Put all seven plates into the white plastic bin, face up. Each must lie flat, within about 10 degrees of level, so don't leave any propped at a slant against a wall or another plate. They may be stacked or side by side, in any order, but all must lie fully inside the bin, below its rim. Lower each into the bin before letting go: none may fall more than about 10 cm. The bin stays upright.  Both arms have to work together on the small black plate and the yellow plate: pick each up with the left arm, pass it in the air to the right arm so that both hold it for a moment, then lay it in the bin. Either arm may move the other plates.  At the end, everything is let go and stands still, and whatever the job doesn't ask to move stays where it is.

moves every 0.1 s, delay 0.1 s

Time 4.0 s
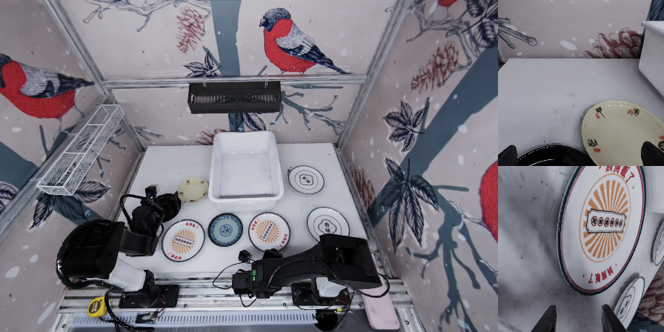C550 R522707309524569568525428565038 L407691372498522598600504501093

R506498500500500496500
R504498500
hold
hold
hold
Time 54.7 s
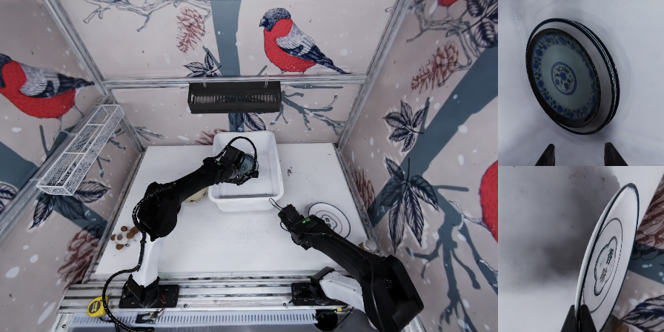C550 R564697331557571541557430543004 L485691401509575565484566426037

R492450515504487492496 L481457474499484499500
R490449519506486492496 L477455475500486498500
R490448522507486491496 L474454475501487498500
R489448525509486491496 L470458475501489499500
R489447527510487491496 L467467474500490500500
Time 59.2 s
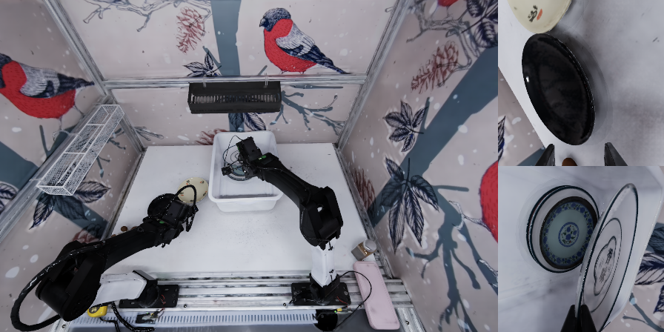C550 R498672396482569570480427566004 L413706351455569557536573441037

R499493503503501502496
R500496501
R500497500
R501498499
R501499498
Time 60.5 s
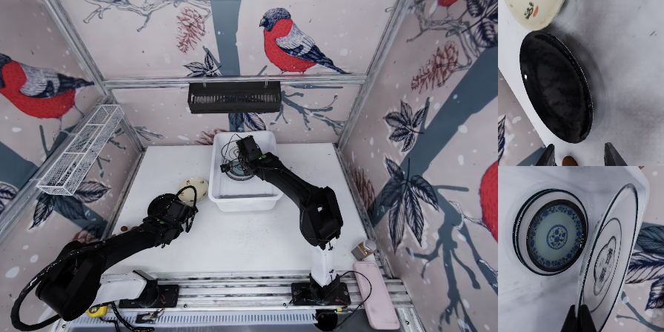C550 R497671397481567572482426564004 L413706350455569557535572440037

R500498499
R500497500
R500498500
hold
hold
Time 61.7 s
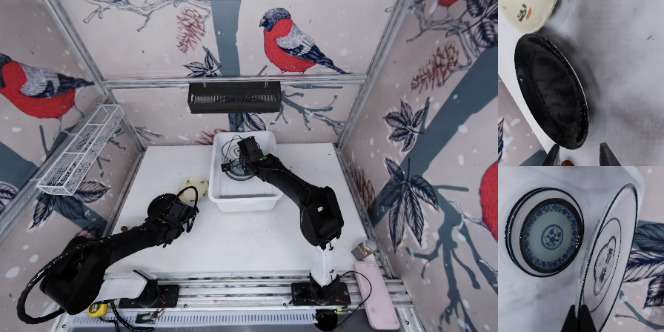C550 R498674400480564574484423562004 L413709351454569556534572439030

R497551516499498498496 L498511507
R497548512499498498496 L498508509502500498500
R496540511 L498507509502501498500
R496539510 L497508509
R497537508 L498507506
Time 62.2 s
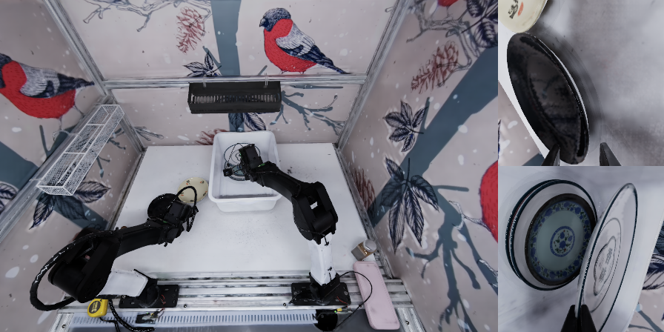C550 R498686403481563575484422561004 L411712354453568556534573440030

R498538506498498498496 L500506505501501497500
R498535505498498498496 L500506504
R498535504498498498496 L499507504
R499532503497498498496 L500506502
R499532502497498498496 L500506502
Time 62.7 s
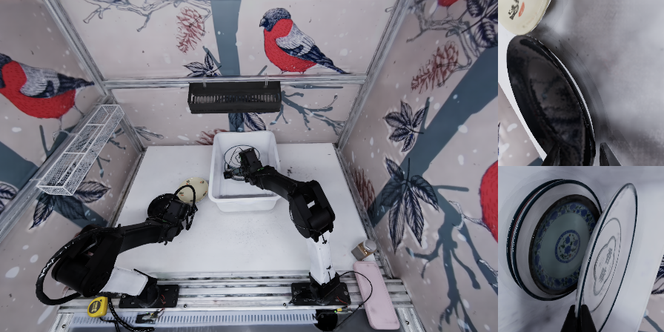C550 R497691404481562576484422560004 L410713355453568557534573441030

R499532502497498498496 L501506502
R499534502497498498496 L500506502
R500535502497498498496 L499506502
R500535501496498498496 L499505502
R500531501496498498496 L500505501
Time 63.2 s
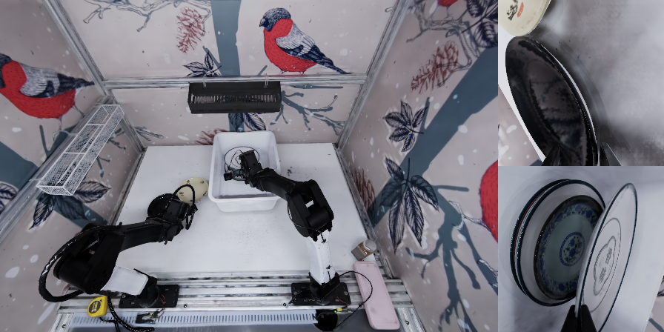C550 R497694404481562576484422560004 L409714356454568557534573441030

R499527501497498498496 L501505501
R499525501497498498496 L502505500
R500526501496498498496 L501505500
R500526500496498497496 L501504499
R500526500496498497496 L501504499
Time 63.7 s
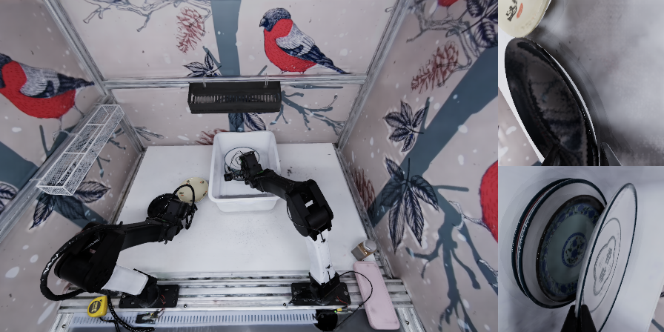C550 R497695405480562576484421560004 L409715356454568557534573441030

R500523500496498498496 L501502500
R500514499497498499496
R500504500
hold
R500502498
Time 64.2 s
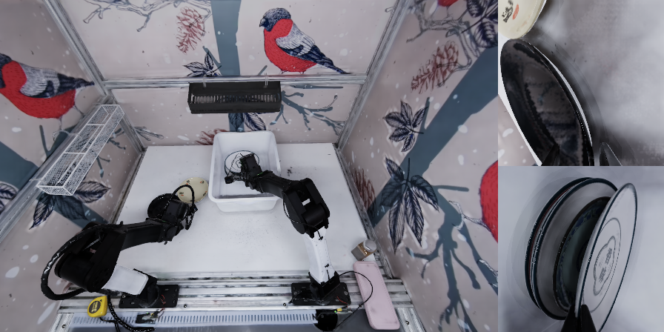C550 R497701405480564574482423562004 L410715356455569557535572441030

R500502498
R500502498
R500502498
R500502498
R500501498
R500501498
R500502498
R500501498
R500501498500500499534 L500500500500500501470
R500501498500500499534 L500500500500500501470
R500501499500500499524 L500500500500500501488
hold
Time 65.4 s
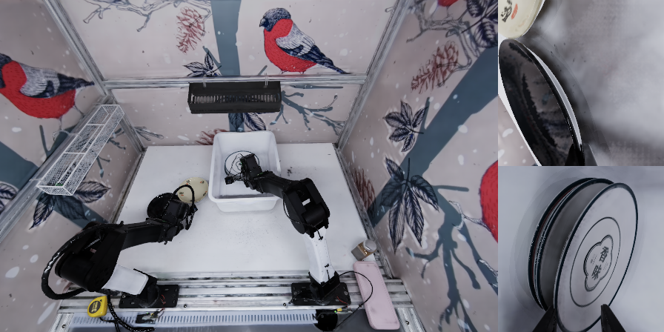C550 R497701405480565574482424562037 L410715356455569557535572440004

hold
hold
R502494495 L499492500
R504489490 L499484500
R506480483 L499471500
R507468479500500500500 L500459502
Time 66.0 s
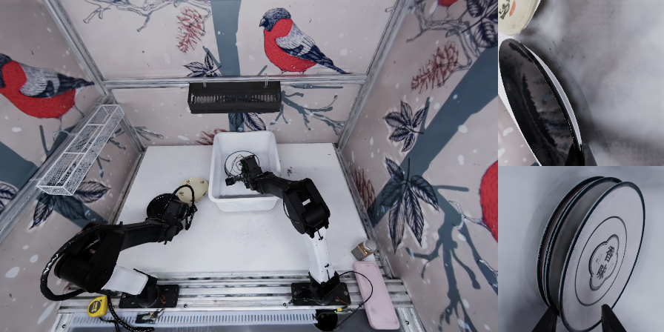C550 R499703403481566572481425563038 L409714355454570555534571439004

R503456477500496501500 L501450502503502499496
R501454476498494500500 L501448498503504500496
R499459472495490499500 L503452490502509501496
R497465469493486498500 L506454486501513502496
R494467466493484498500 L513455486502519502496
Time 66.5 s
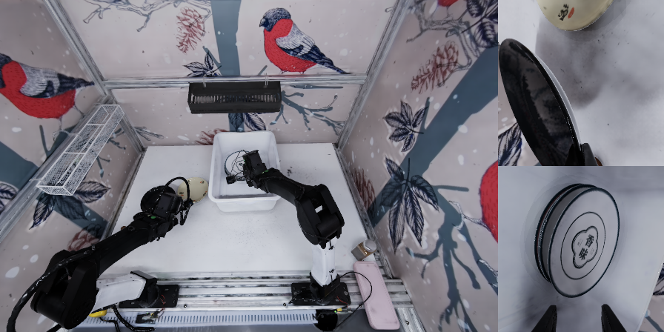C550 R500687396476567570477426563038 L409696354457566561531574441004

R493465464494482498500 L520455488502524502496
R492467460496482499500 L526457491502528502496
R491469458497481499500 L529459493502529501496
R491473455498481500500 L531460494503530500496
R493479453497481499500 L532460493504531500496
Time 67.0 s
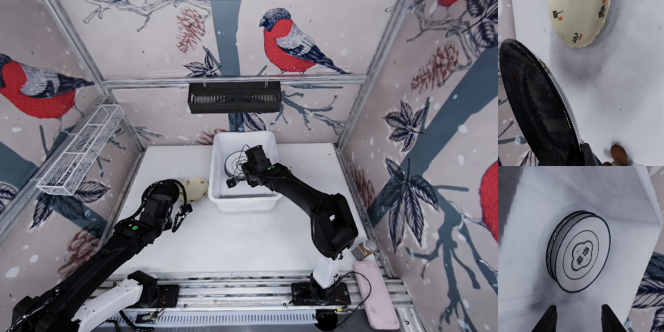C550 R498675386464569563466427559038 L416683349473564572513576436004

R494485452497481499500 L533460492505531499496
R494487452497481499500 L534459492505532499496
R494488451497481499500 L535460492505532498496
R494487451498481499500 L536460491505533497496
R494486451498481500500 L537463490505533497496
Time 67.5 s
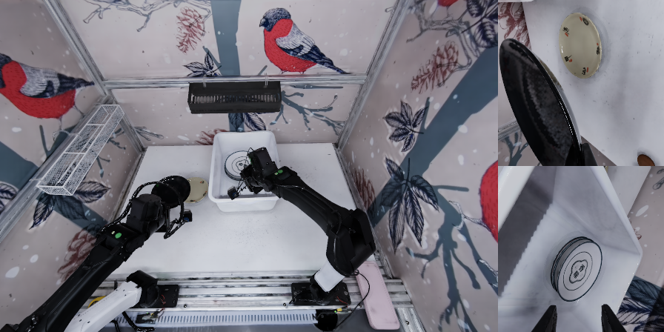C550 R496666370450568554453427549038 L426672345502563577487577437004

R495487451498480500500 L538464489504533496496
R495488452498480500500 L539468489503533496496
R495489451498481500500 L540471489503533496496
R495490451497481500500 L541476488502533497496
R496491453497482500500 L540478488501531497496
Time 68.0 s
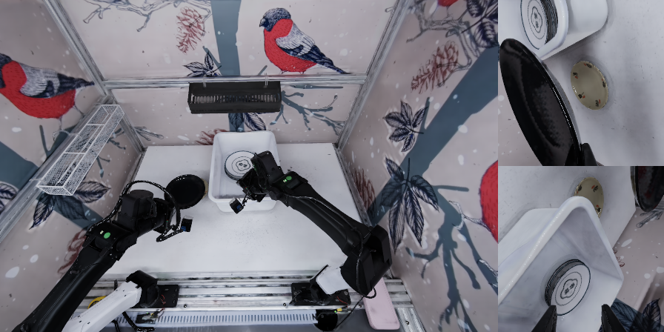C550 R494659355439566543445425536038 L438665341528564571466576445004

R498495463497486499500 L533479490502525496496
R498497467497487499500 L532480490503522496496
R499499471497489499500 L529482490503520495496
R499498473497490499500 L528478490504519495496
R499497475497491500500 L525478493504516494496
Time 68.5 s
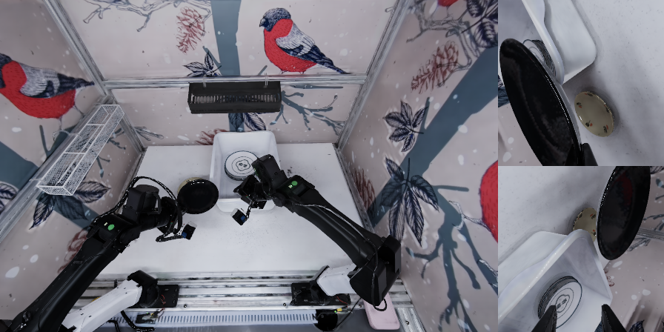C550 R493655346433566535440425528038 L446665338542569560452572450004

R500498477497492500500 L523479493504514495496
R500499482497493500500 L519480494503512494496
R500499483497494500500 L518480494503511494496
R500499483497494500500 L518480495503510494496
R500497482497494500500 L518480494504511494496
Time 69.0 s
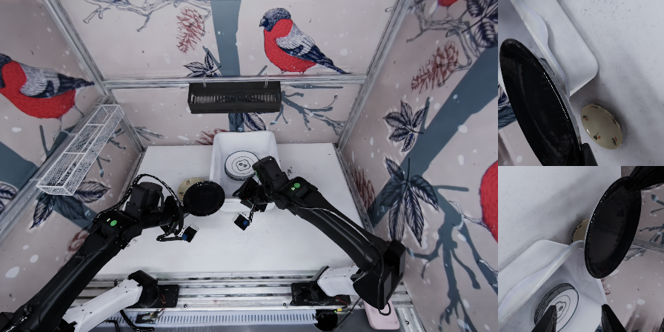C550 R492655342431566530439425525038 L450664336547569555447572454004

R500496482498494500500 L519480494504511494496
R500497485498495500500 L516481495504509494496
R500497488498496500500 L514481496504507494496
R500498490498497500500 L511481496504506494496
R500498491498497501500 L511481497504505494496
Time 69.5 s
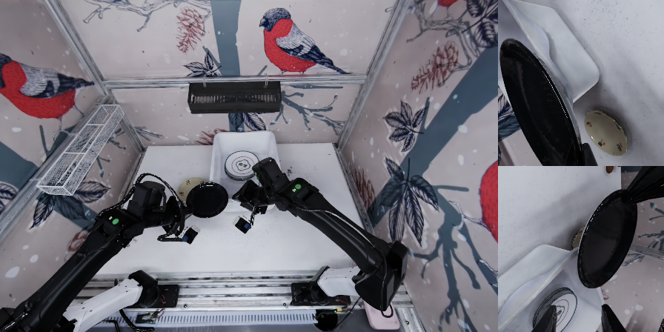C550 R492654340430566528438425523038 L452664335549570552445571457004

R500498491498498501500 L510481497503505493496
R500498491498498501500 L510480497503505493496
R500499493 L509483498503504494496
R500500495 L506489498502503496496
R500501498 L503494499502501498496
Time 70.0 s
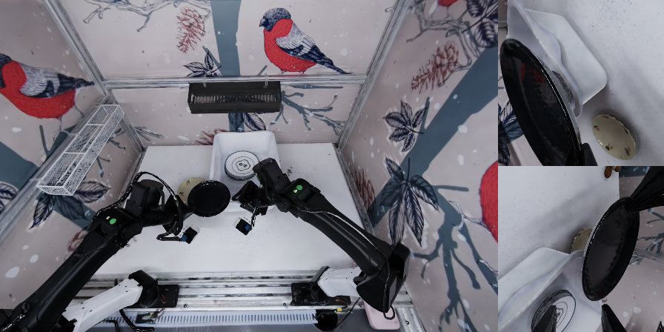C550 R492653338429566526438425522038 L454660335554567551447574460004

R500501499 L502496500
L501497501
L500498502
L500499502
L500499502
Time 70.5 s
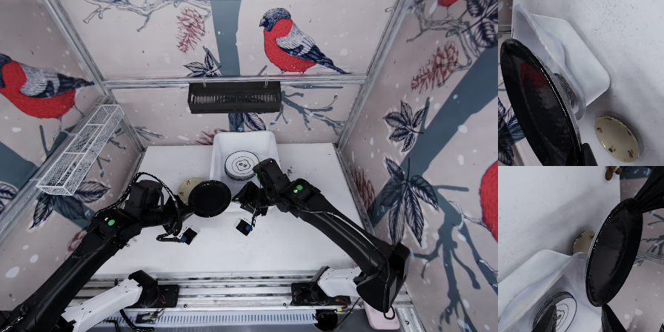C550 R492654337429566525438425523038 L454659334555565551447575461004

hold
hold
hold
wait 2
R494504503500500500492
R488508505501500500492
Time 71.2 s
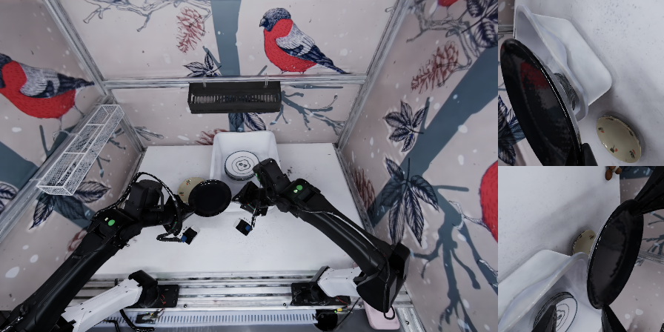C550 R492654337429566525438425523035 L455659334556565552447576462004

R488508505501500500495
R487511508
R489512510
R489513511
R491513510501502498500
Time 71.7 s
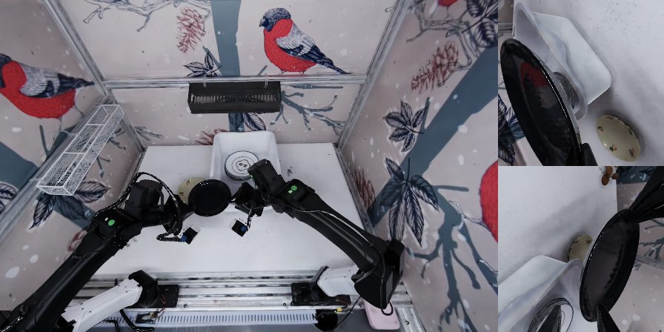C550 R487655337428565524439424522030 L454659335555565552447576461004

R493513511502503498500
R493512510502503498500
R493513510502503498500
R493513511502503498500
R495512510502503498500
